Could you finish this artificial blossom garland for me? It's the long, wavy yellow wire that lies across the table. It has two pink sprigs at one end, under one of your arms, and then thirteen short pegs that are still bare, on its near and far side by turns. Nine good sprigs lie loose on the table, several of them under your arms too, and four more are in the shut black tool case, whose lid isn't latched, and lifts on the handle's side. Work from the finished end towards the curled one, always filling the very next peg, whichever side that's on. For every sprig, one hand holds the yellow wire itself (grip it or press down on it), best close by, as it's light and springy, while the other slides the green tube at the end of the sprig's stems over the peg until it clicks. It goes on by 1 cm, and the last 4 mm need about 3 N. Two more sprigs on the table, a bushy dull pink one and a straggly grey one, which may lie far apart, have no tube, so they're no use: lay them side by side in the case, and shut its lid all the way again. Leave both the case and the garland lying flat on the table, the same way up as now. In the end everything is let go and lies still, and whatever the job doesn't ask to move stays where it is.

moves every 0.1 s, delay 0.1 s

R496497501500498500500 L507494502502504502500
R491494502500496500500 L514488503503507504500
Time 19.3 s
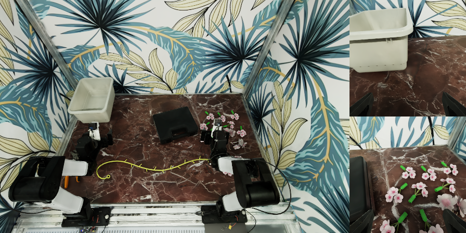C553 R557699377509539592600498491094 L406696376494529596600505505094

R488491503500494500500 L524485506506513508500
R485487504501493500500 L534481508509518510500
R479485507502490500500 L539480511512522512494
R474487507502487500500 L542479514514524513494
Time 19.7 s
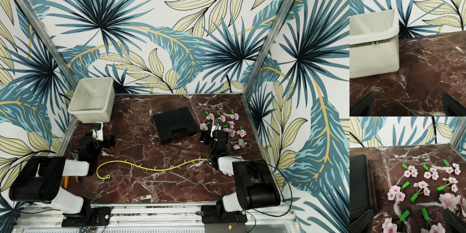C553 R555698377505541591600498495094 L414695377505527596599513491092

R471490507501486500500 L543480515516524513493
R470491507501485500500 L545477515517525513500
R473492506501487500500 L545475514518525513495
R477494506501489500500 L545475514518525513500
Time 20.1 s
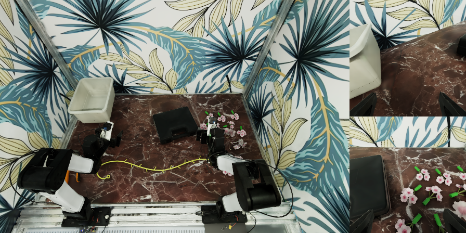C553 R548697379494541591600499507094 L427695380525522594592526470084

R480497505500490500500 L545476513518525513495
R481499505500491500500 L545480511517525513500
R478501506500489500500 L545482510517525513495
R473502506500487500500 L545483509516526513500
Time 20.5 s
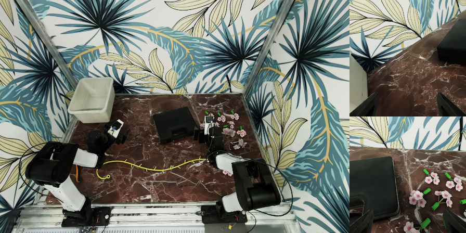C553 R543697379487541590599499515094 L439692384544516588579540454079

R472503507500486500500 L545484508516526513495
R472502507501486500500 L545486507515526514500
R474503507502487500500 L545492506513525514495
R475502507503488501500 L543497504511525514500
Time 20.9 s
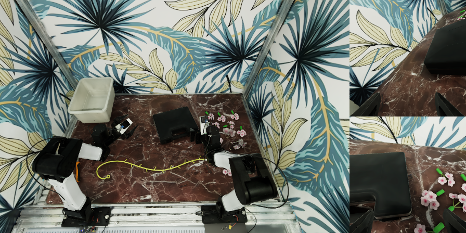C553 R537700380477544587597500526094 L452687387563510577560557444073

R480498506504491501500 L532501502507519510500
R486493506505493501500 L527502501506517509500
R491489506505495501500 L525503500505515509500
R493490506504497500500 L525501502505514508500
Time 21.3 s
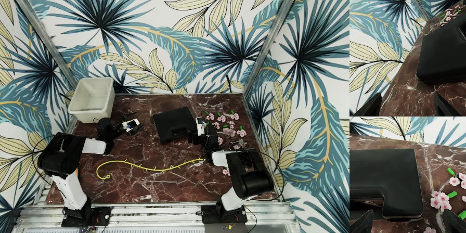C553 R533702380472544585595500531094 L461687388574512567544566439071

R494491505504497500500 L523500501504513507500
R495492505504498500500 L518502501503511506494
R495494504503498500500 L515503501502509505494
R496497503 L514503501502509504500
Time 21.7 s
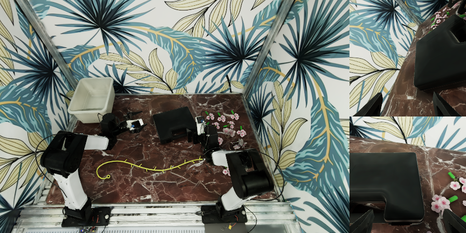C553 R532700381471542586595499533094 L466686389579514560534571438066

R498499501 L514502501502508504500
L514501501502508504500
L514500501502508503500
L511500501502506502500
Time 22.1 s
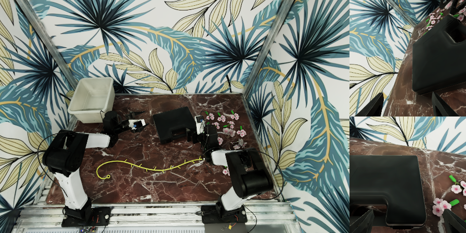C553 R532699381470541586594499534094 L469686389582516555527574438066

L507501500501505501500
L505501500500503501500
L504500500
L504500501
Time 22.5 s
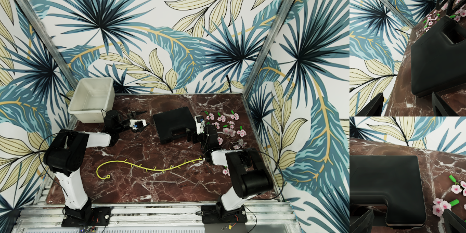C553 R532699381470541586594499534094 L470687389583517554525574438066

L504499501
L504499501
L503500500
hold
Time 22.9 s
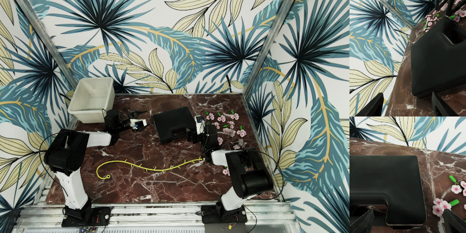C553 R532699381470541586594499534094 L471687389584516552524574438066

hold
hold
hold
R498508501
R496514503499501500500
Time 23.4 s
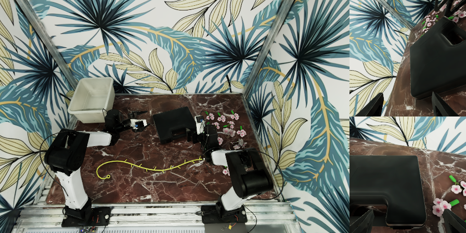C553 R532700381470540586594499534094 L471687389584517552524574437066

R495518503
R496515502
R499508503502502501500
R501505502503502501500
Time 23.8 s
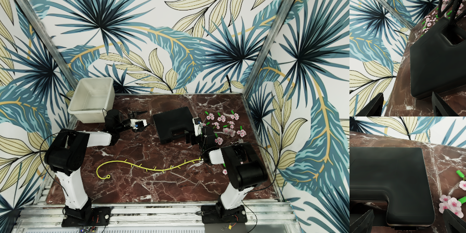C553 R530706382469543585594499535094 L471687389584517552524574437066

R501506501502502501500
R501507501
R501507501
R501506500
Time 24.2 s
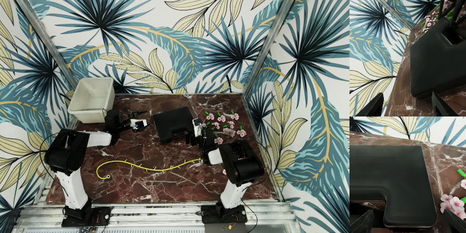C553 R530708382469542585594499534094 L471687389584517552524574437066

R501503500
hold
hold
hold
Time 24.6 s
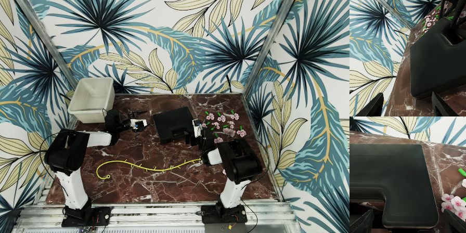C553 R530709382469541586594499534094 L471687389584517552524574437066

hold
R501502499
R500502499
hold
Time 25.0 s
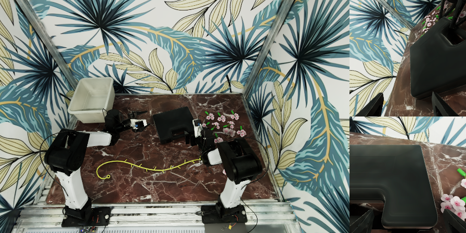C553 R530709382470541586594499533094 L471687389584517552524574437066

hold
hold
hold
R500500500500500500472
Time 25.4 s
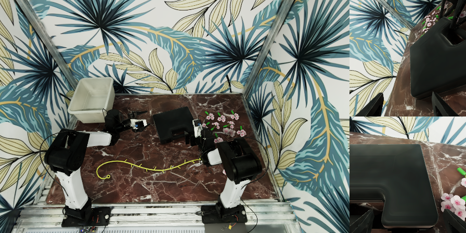C553 R530709382470541586594499533094 L471687389584517552524574437066

R500500500500500500472
R500500500500500500485
hold
hold
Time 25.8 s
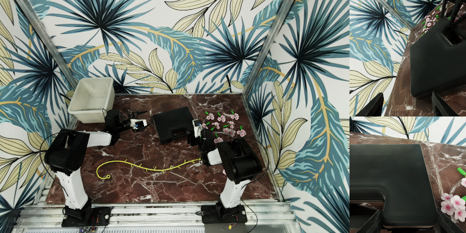C553 R530709382470541586594499533071 L471687389584517552524574437066

hold
R500498500499500500506
R500495500497500499500
R499487501492500498500
R499480502488500496500
R499472504484500495500
R498468505482500494500
R498466507480500494500
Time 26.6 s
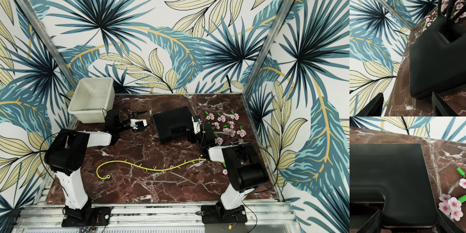C553 R529703384472554580594500533071 L471687389584517552524574437066

R498464506479500493500
R498464506478500493500
R498465505478500493500
R498468507478500493500
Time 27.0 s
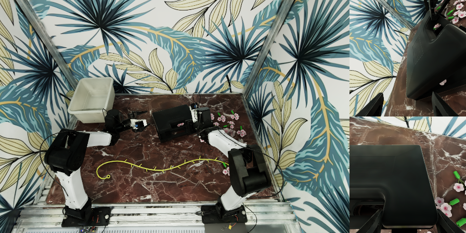C553 R528693388477571567595499533071 L471687389584517552524574437066

R498470509478500493500
R497472508478500493500
R497473507479500494500
R499478502482500495500
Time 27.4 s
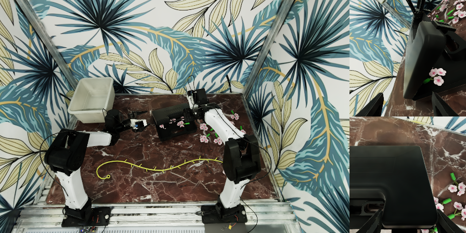C553 R526686394482583553595500533071 L471687389584517552524574437066

R500482498485500495500
R501488492489500497500
R503491489493500498500
R503494487495499499500
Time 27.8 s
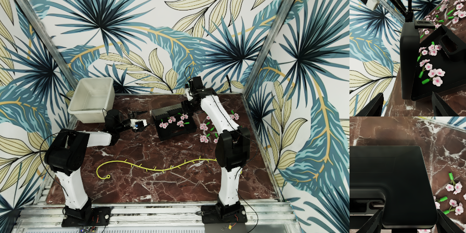C553 R525681397485589543595500532071 L471687389584517552524574437066

R502495488496499499500
R503494489496499499500
R503494489496499499500
R503495490496499499500
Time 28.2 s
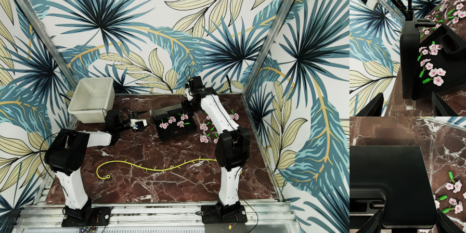C553 R525681396486589542595500532071 L471687389584517552524574437066

R502496493
R501497495
R500498498
R500498499
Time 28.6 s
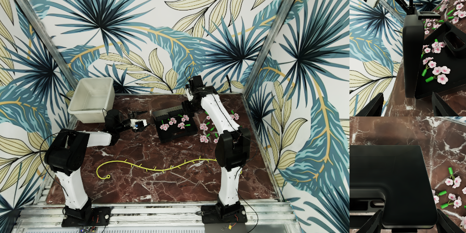C553 R526680394487591540595500532071 L471687389584517552524574437066

hold
hold
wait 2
L508501505
L515503509
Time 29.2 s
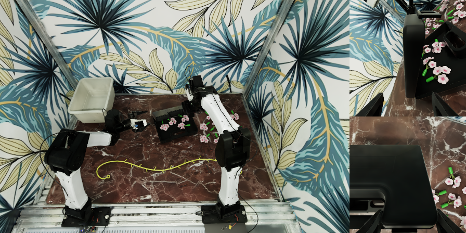C553 R526680394487591539595500532071 L471687389584517552524574438066

L523504513500501500500
L525506514
L524506515
L523507516
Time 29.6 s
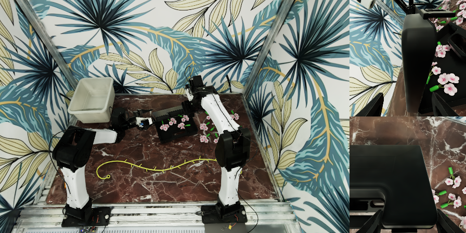C553 R526680394486591539594500533071 L480688394585515550523576439066

L515507511
L506507506497499501500
L499506501497499501471
L497505501497499501471
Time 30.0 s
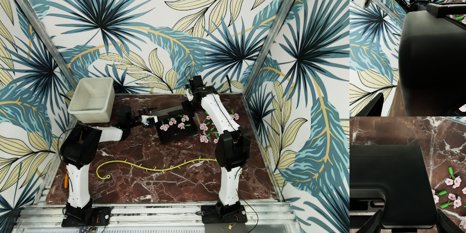C553 R526680394486591539594500533071 L484688396585515550523576439060

L497505501497499501484
L497503501
L498502501
L499502501
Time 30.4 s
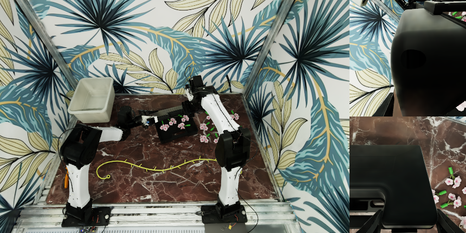C553 R526680394486591539594500533071 L484689396585516550522575438038

R500499500501501500516
R500499501501501500516
R500500501501501500511
R500503502 L499498501
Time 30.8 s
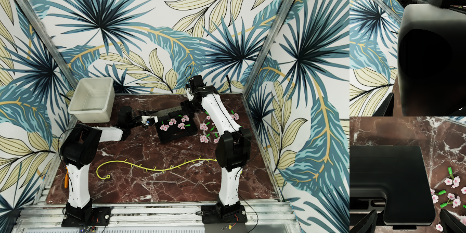C553 R526679394486590540594500533086 L484690396585518550522574437038

R500506502 L499498501
R500506502 L500498501
R502504495 L500498501
R504501488 L499497501
R510495479 L500498501
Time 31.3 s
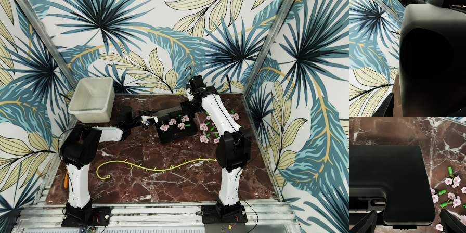C553 R527681392487591538594500533086 L484690396585518550522574437038

R515486475 L500498501
R524490480501505500496 L499494502500500498500
R530497489499508499500 L499493503498500497500
R530508498496512499490 L499491504495501496500
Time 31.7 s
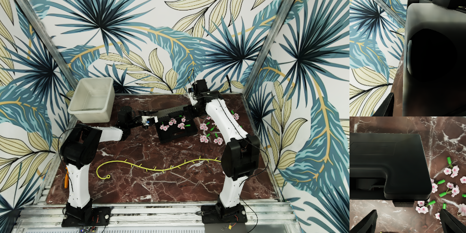C553 R532677385487591540595500531083 L484690396584518550523573436038

R526516499494515499493 L499490505492502495500
R521519498492517499490 L499490506488503494500
R521521497491519498493 L499491506485504493500
R521523497490520498489 L498491507483504492500
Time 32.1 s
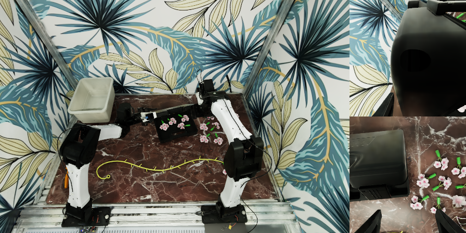C553 R538679385492592539598501518070 L483687400585517549527566430038

R522525498489520498493 L498491507481504491500
R524525499490521499490 L498493507479504490500
R524522499490521499493 L498495507478504489500
R523519500491521499489 L498498506477504489500
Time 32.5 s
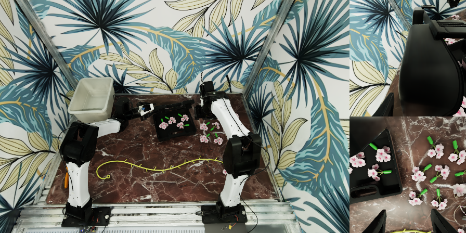C553 R543684384498595532600502500057 L481682405588516546532551420038

R522518500491521500493 L498500506476503489500
R521519499491521500490 L498501505476503489500
R522520498491521500493 L498502506476502489500
R522520498491521500489 L498503506476502489500
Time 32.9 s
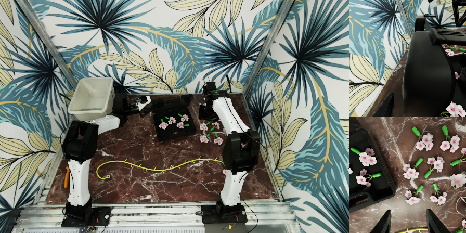C553 R548688384502597526598503482044 L480679409590513542537531412038

R522519498491521500493 L498503507476501489500
R522519498491521501490 L497503508477501489500
R522520497491520501493 L497503509477500489500
R520523498491520501491 L496503511478499487500
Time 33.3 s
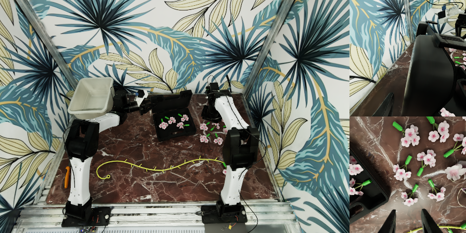C553 R552691385504598520594503466033 L479678412590511541540511409038

R517525499491520502495 L495503514480498486500
R513530501491520502495 L495503516481496485500
R510533501491520503500 L494504517481496485500
R507527500493515502500 L496503511486497489500
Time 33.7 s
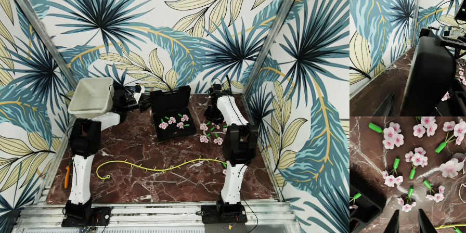C553 R557698385505599512585502447025 L477679418590506543543484411038

R505525501494513502500 L497502510489497491504
R504522503495512502500 L498501508492497493500
R504524504495511502500 L499502509493497494500
R505524504495510502500 L498504508494497495500
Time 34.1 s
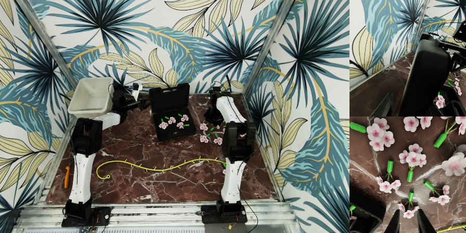C553 R557703386504600508579502439025 L476678421589502545544472414041

R505521503496509502500 L498506507495497496500
R504518504496508501500 L498507506495497497500
R504517504497507501500 L498507505496497497500
R503518503496507501500 L499506505497497497500
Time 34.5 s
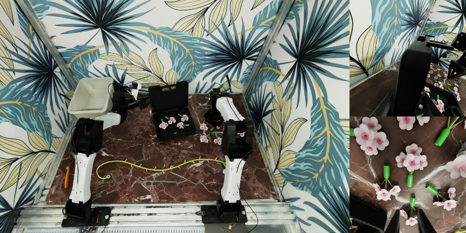C553 R557707387503600507575503434025 L475678423588501547545465417041

R503519501496507501500 L500506505497498497500
R504517501496506501500 L500506504498498498500
R504514500496504500500 L500506502
R505512500496503500500 L501505500
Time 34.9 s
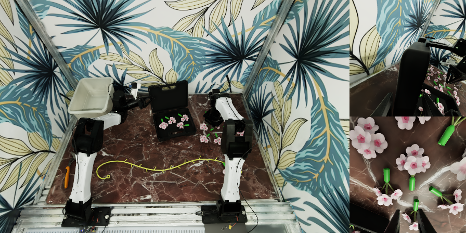C553 R557709388502600506572503431025 L474678424587500549545462419041

R504511499496503500500 L501505500
R504511499496503500500 L501506499
R504511499496502499500 L502506499
R504509498496502499500 L501506499
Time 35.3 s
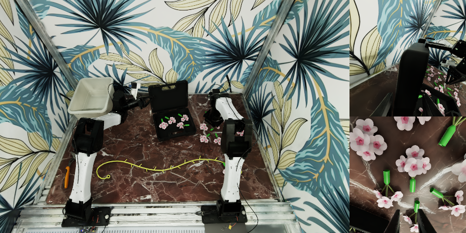C553 R557710389501600505571503430025 L474678425587499549545462419041

R503505497497501499500 L502506499
R502501497 L502505498
R502499498 L501505498
R501499499 L500504498
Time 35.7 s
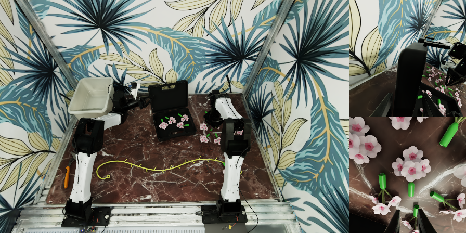C553 R558712388501600503570501429025 L474679425587499550546462419041

L500504498
L500504498
L500504499
L500502499
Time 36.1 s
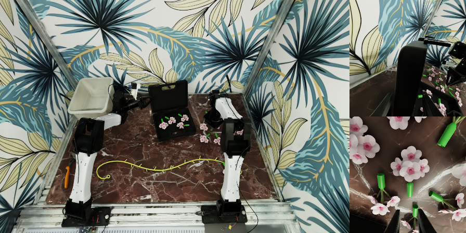C553 R558712388502600503570500429025 L474679425587499550546462420041

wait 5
L500500502498500499500
L500500504
L500500508496500497500
L500500512494499495500
L499498516492499493500
L498494518491498492500
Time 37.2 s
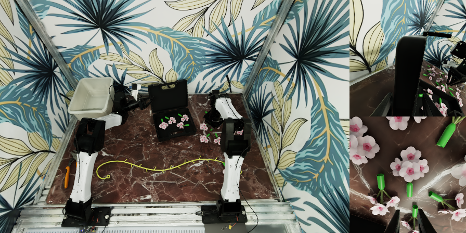C553 R558712388502600503570500429025 L474683427586500551546457422041

L497492521491497491500
L497492523490496490500
L497493524490495490500
L496494525489495491500
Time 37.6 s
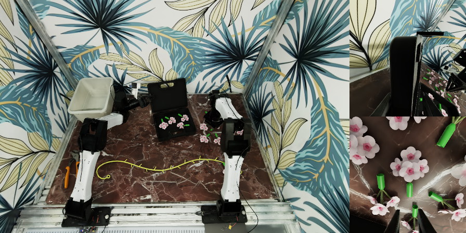C553 R558712388502600503570500429025 L473685432585499553544446428041

L495495524488493491500
L495495524488492491500
L494497523487489491500
L494499523486488492500
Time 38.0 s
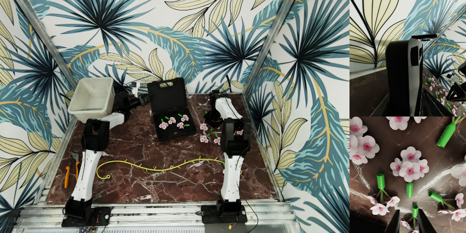C553 R558712388502600503570500429025 L472689438581501558544434439041

L493502521485487492505
L493502521485486493505
L494503520485486494500
L496504519486486494500
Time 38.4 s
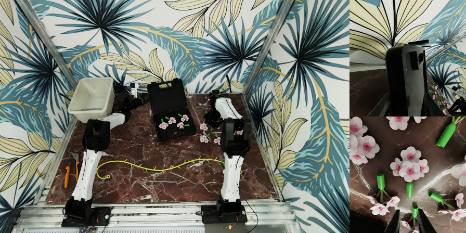C553 R558712388502600503570500429025 L468696443574508567547422458045

L498504517486488495500
L498504516485489496500
L498505515484490498500
L498504514484490498500
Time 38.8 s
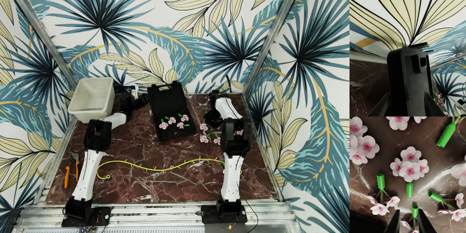C553 R558712388502600503570500429025 L467703446567520572549416478045

L498498511490492498500
L499499509491493499500
L499499508492494499500
L500495508494495499500
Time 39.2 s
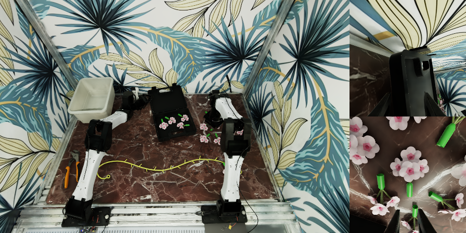C553 R558712388502600503570500429025 L466708447562530572550414493045

L501493508495496499506
L501495507495496499506
L501499506494496499500
L501504504493496499500
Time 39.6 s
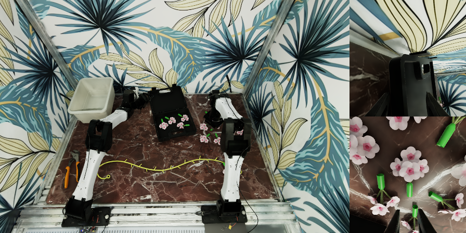C553 R558712388502600503570500429025 L466708449560534572550413499050

L501505504493496499500
L501502504494497499500
L501499504495498499500
L502496504498498499500
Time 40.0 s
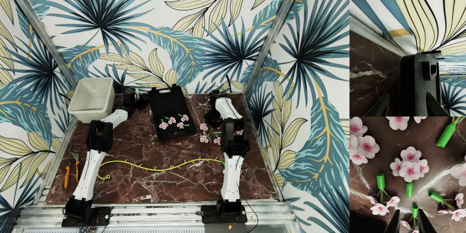C553 R558712388502600503570500429025 L466711449559539571550414505050

L502494504
L502493504
L502493504
L502492504
L502492504
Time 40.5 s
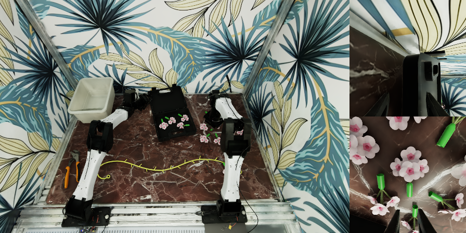C553 R558712388502600503570500429025 L465712449559540570550414507050

L502493503
L501494502
L500497502
L499498501
